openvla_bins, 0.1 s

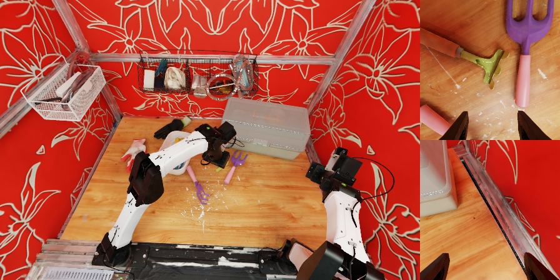R 450 129 719, 37 -7 92, 87 37 -32, 80. L 35 103 825, 13 48 87, 88 34 -32, 52. Camera 794, -1 -65 -76

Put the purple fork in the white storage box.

128 128 128 128 128 128 221 136 133 131 128 128 129 144
